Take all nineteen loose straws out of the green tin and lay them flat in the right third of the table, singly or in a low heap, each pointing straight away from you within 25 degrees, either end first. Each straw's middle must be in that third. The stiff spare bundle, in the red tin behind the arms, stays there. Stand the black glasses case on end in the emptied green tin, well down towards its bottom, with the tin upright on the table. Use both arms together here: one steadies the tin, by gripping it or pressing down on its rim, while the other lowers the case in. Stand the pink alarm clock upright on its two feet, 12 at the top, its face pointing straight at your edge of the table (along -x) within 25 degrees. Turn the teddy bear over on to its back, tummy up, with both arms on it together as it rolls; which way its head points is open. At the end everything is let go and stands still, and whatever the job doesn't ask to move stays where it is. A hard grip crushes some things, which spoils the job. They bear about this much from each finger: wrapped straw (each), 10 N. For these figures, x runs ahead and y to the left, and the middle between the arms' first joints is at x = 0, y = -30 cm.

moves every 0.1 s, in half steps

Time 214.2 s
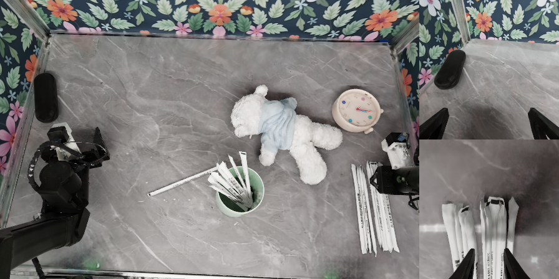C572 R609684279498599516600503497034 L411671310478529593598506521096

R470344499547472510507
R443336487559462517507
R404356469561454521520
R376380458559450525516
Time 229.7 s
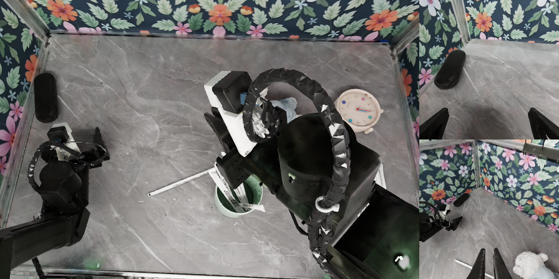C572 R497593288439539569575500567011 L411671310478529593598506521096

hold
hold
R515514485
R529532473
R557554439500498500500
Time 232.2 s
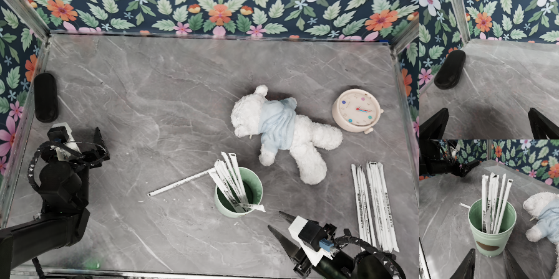C572 R529644253431538561566500575033 L411671310478529593598506521096

R494500504
R490502508
R477508519
R469512528
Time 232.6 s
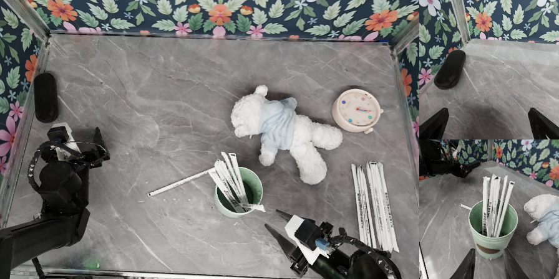C572 R527644254430539561565499576033 L411671310478529593598506521096

R464512536
R464506540
R468498536502502506500
R470494532504502508500
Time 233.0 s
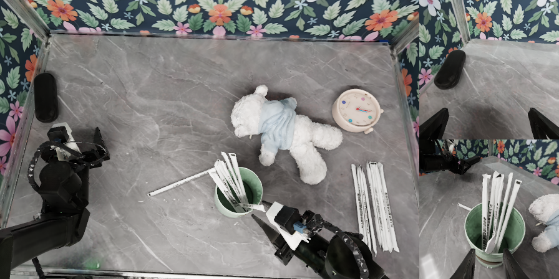C572 R521648259431541560565499576033 L411671310478529593598506521096

R479490523504502508500
R485490517504502506500
R493492510502502504493
R494492506502502504493
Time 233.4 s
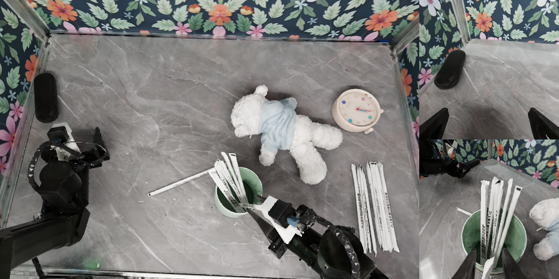C572 R519647261431539561566499576029 L411671310478529593598506521096

R496496502
hold
hold
hold
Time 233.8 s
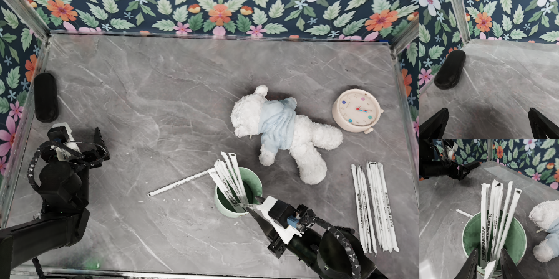C572 R518647261431538561566499575027 L411671310478529593598506521096

R500502502498500500480
R500502500498500500480
R500502500498500500490
hold
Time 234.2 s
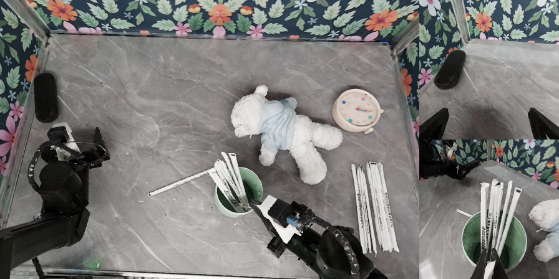C572 R518647262431539561566500575006 L411671310478529593598506521096

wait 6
R502490500
R504478500
R506444496
R508412494
R507376490
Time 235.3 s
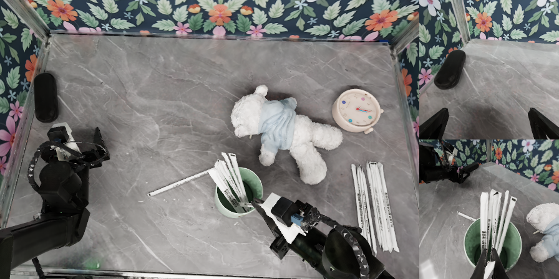C572 R519639262431538562566500575006 L411671310478529593598506521096

R511366487
R515372483
R517382481494498494500
R517390479492498492500
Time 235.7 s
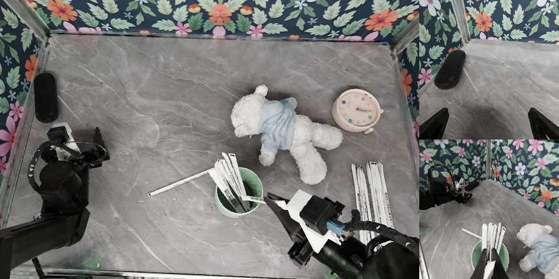C572 R520613261430532563567499574006 L411671310478529593598506521096

R515396481490498491500
R515406481490498491500
R515414481492496490500
R513446481492496490500
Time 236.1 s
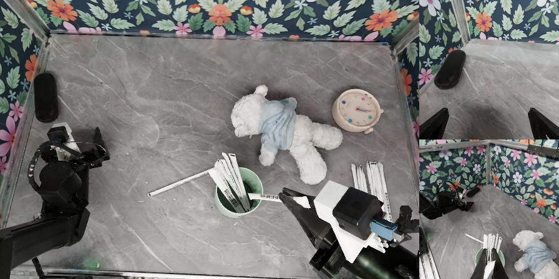C572 R521594260430534563567500574006 L411671310478529593598506521096

R511470483492496490500
R507496486492496492500
R507504488496498494500
R505504490
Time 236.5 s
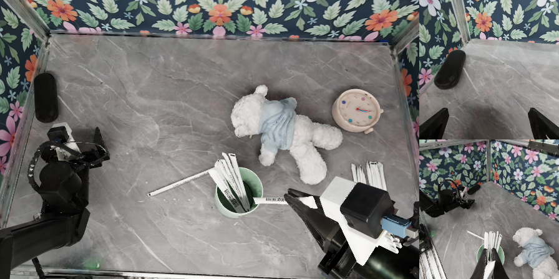C572 R522592259431538561567501574006 L411671310478529593598506521096

R504500492
R504496494
R504496494
R504494494
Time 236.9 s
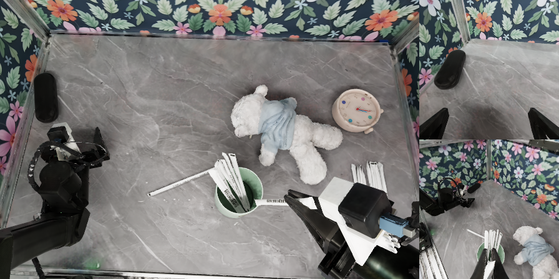C572 R522593259431539561567501574006 L411671310478529593598506521096

R504492496
R502492498
R500494498
R500496498
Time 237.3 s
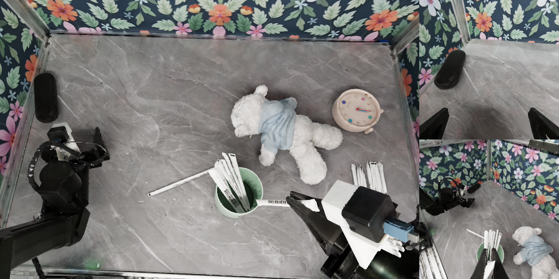C572 R523592258431539561567500575006 L411671310478529593598506521096

hold
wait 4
R506500504
R514500505
R534500508500502500500
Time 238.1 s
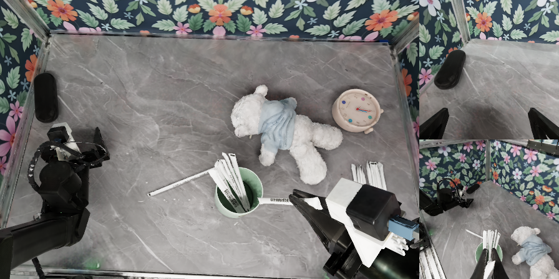C572 R525592259432539562568500574006 L411671310478529593598506521096

R551502510500504500500
R570514505498502500500
R576530498498500500500
R578556494496494500500
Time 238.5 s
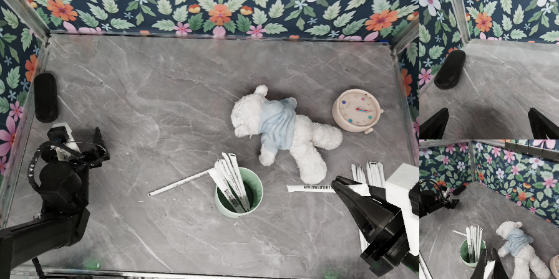C572 R540591263440537571576498565006 L411671310478529593598506521096

R568584493494488500500
R562602495478490497500
R556608497464494496500
R556610499450504492500
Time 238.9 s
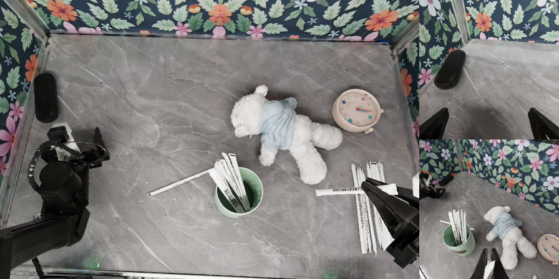C572 R555604265447545572581500559006 L411671310478529593598506521096

R564618503437514491500
R574620502431522487500
R586620504429528483500
R596624503429530479500
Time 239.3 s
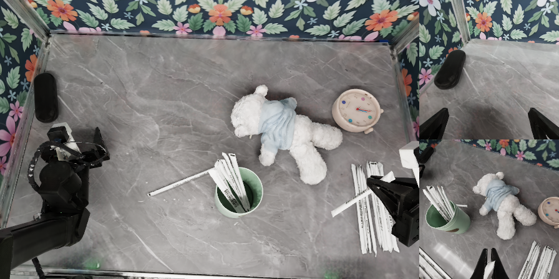C572 R567621269458569559587513547006 L411671310478529593598506521096

R604628503427532478500
R608626501429532477500
R610624501429532475500
R610624501429534475500
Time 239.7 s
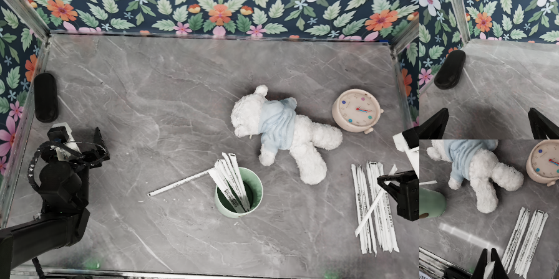C572 R583640272474590535595516527006 L411671310478529593598506521096

R608624501429534473500
R598622501429536471500
R592620501428536470500
R570618505434532471500
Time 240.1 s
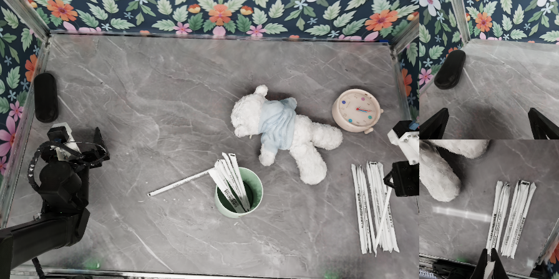C572 R598660275490599505599510507006 L411671310478529593598506521096

R549616510441528473500
R524600509459518482500
R514584507475514487500
R508574506488510493500
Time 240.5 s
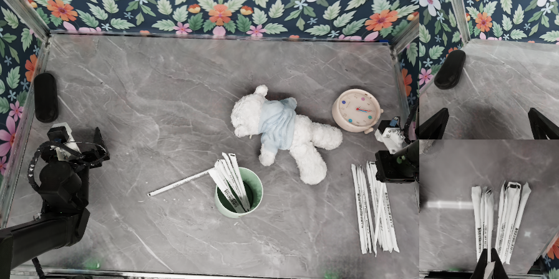C572 R603674279499599489600501498006 L411671310478529593598506521096

R502578506490506496500
R494576498486504501500
R490570495486502503500
R487552489488502505500
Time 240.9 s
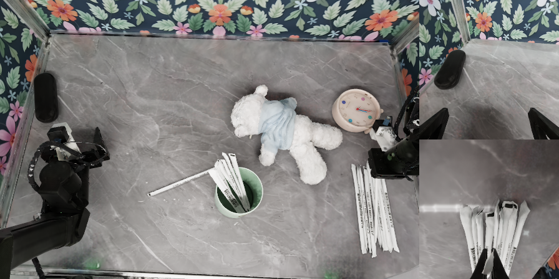C572 R605682283501599488600498497006 L411671310478529593598506521096

R487540485490502504500
R487534483488502505500
R487532479488502505500
R485530477486502505515
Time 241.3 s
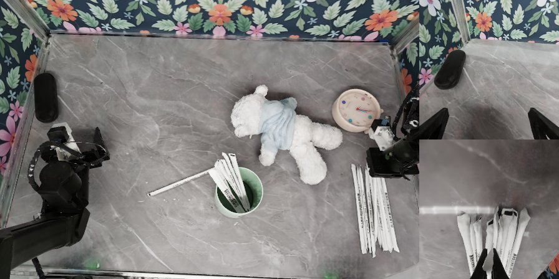C572 R605684284502599490600498497009 L411671310478529593598506521096

R485526475486502505515
R483524471484502507509
R482524469484502507500
R482524467484502507500
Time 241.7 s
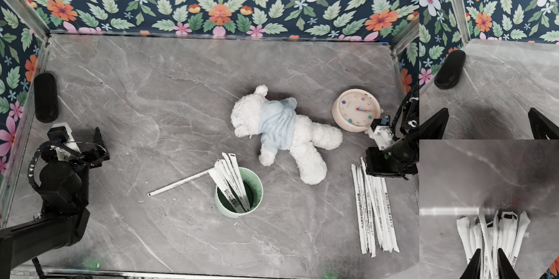C572 R605685284502599489600498497020 L411671310478529593598506521096

R484520469484502507500
R489512479488500505500
R493504488494500502500
R496498494
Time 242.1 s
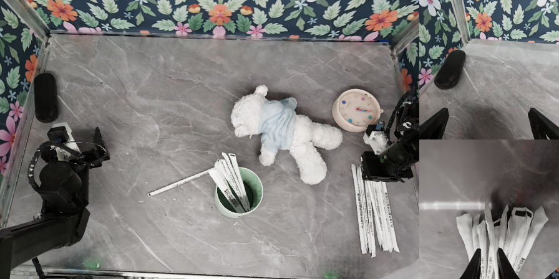C572 R604688281500599484600500496020 L411671310478529593598506521096

R498498496
hold
hold
hold
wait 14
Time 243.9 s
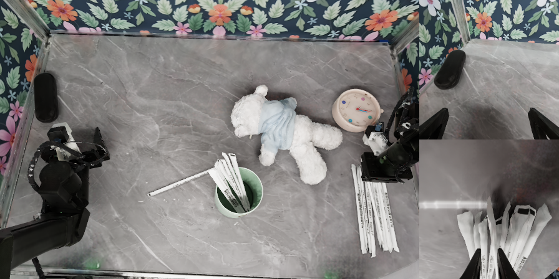C572 R603688280499599483600500496020 L411671310478529593598506521096

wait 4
R500480500
R500460500
R498424500510496504500
R496394504522490507500
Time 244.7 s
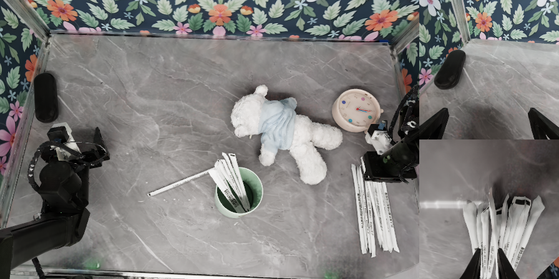C572 R603682280499599486600500497020 L411671310478529593598506521096

R478380495541480514500
R463380486553472519500
R434396471559466525514
R412410466564462529514
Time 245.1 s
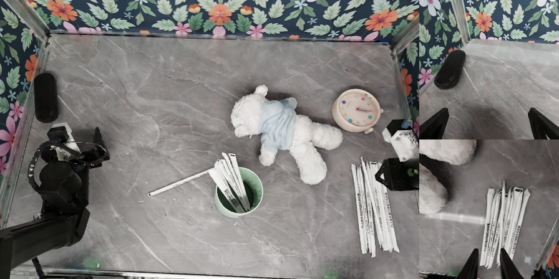C572 R597662276492599513599506509029 L411671310478529593598506521096

R390422465566460529520
R378422470569458529513
R366426471571460529519
R360428473571460529512
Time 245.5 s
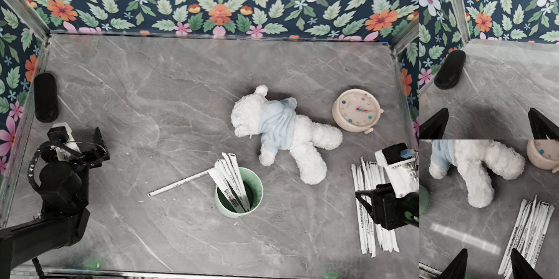C572 R579651266477587543595511529054 L411671310478529593598506521096

R351436475569460529518
R349438477569462529512
R351444483566466531510
R359446489564470531500
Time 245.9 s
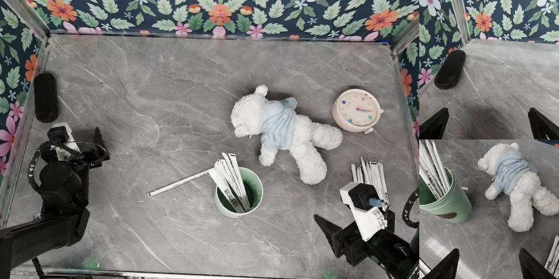C572 R554644258455565561583506555070 L411671310478529593598506521096

R374450502560478531500
R391452517556488529500
R404454533541504524500
R410450544531516518500
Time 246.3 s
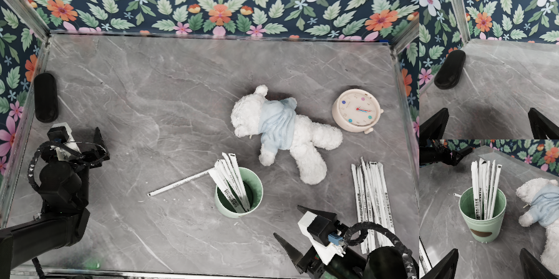C572 R533644252436548560569501573071 L411671310478529593598506521096

R411456564523524515500
R412472580517530513500
R438480581515530513500
R458474572517526517500
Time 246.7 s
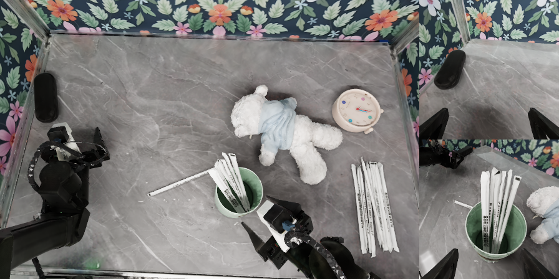C572 R520648259440549563572498569071 L411671310478529593598506521096

R479460551517518519500
R484452537517512519500
R489460525513508515500
R491468520511508511500
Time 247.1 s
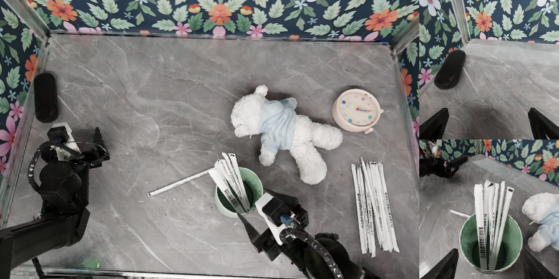C572 R518645262441544568575499566071 L411671310478529593598506521096

R493474518508508510500
R493476518508506510500
R493478514506504508500
R492480508506502508500
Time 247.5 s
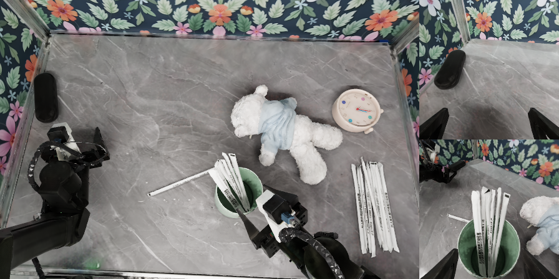C572 R518644264441541570576499565071 L411671310478529593598506521096

R496486506504502504500
R498490502
R498496500
hold
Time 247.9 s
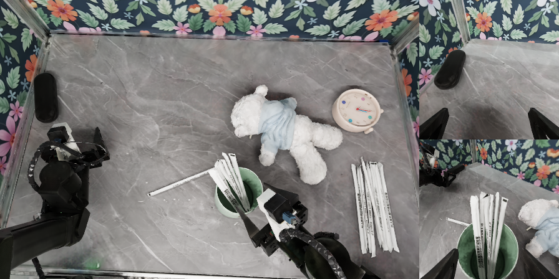C572 R517643264441539571577499564071 L411671310478529593598506521096

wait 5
R492504506
R487510515
R476522531
R466526544
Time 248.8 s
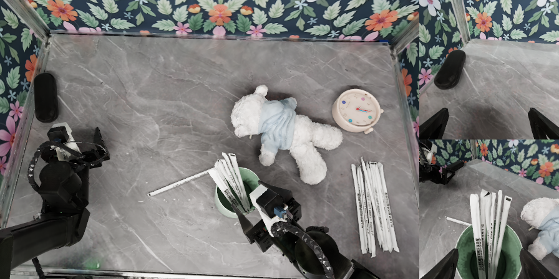C572 R515646267442542570577499564071 L411671310478529593598506521096

R464514546
R466502544504498506500
R468486542508498510500
R466478542508498510500
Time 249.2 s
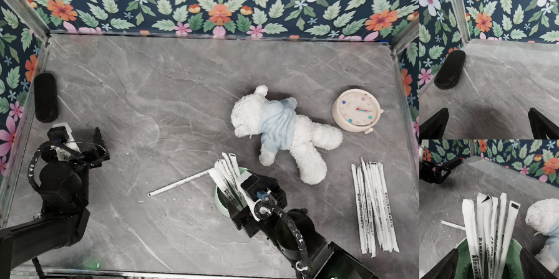C572 R510650273443543570577499563071 L411671310478529593598506521096

R468484542508498508500
R468488542506498506500
R474490537504498504500
R476490533
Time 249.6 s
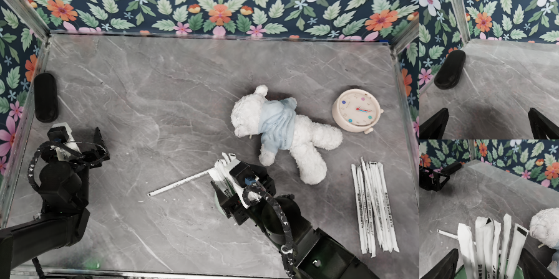C572 R505649279442541571577500563071 L411671310478529593598506521096

R483490525
R489494519
R497498512
R500500508
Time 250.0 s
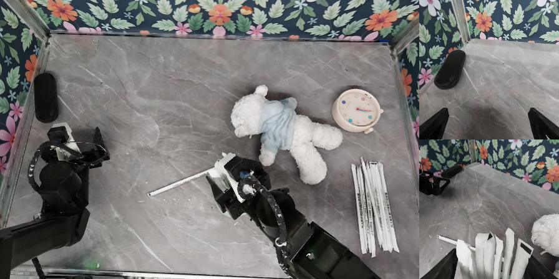C572 R503649281442540571577500564071 L411671310478529593598506521096

R502500506502498500495
R502500504502498500495
R504500504502498500494
R504502502502500500494
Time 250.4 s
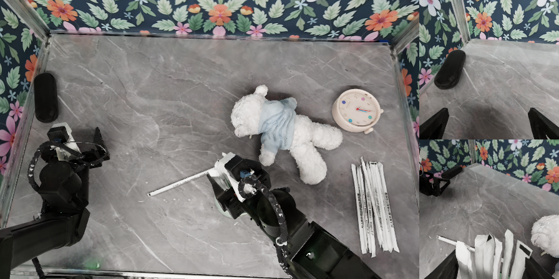C572 R503648281441539571577500564065 L411671310478529593598506521096

R504502500502500500494
R504504498500500498494
R504506498500500498494
R504506496500500498494
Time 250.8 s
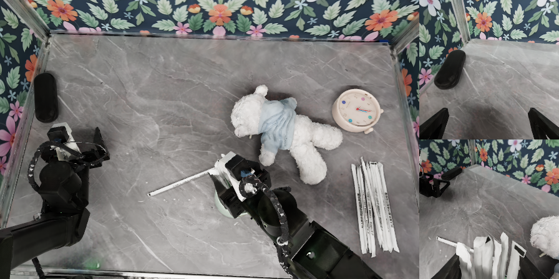C572 R503648281441539571577500564056 L411671310478529593598506521096

R504506496500500498494
R504506496500500498494
R506506498500500498494
R504506498498500498494
